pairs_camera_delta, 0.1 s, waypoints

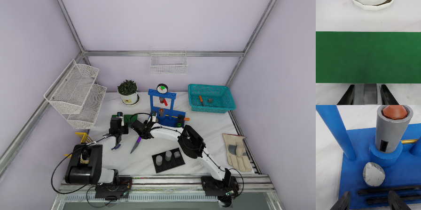R -32 133 939, 21 -22 95, 95 25 -16, 54. L -247 147 927, -2 -16 99, 100 -2 2, 35. Camera 869, 0 -63 -77

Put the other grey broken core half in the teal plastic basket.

R: position x=+7 y=-4 z=-3 rotation rx=+0.7 ry=+2.1 rz=-0.4 grip=+1 | L: position x=+0 y=-1 z=+0 rotation rx=-0.6 ry=+0.0 rz=+0.3 grip=-1
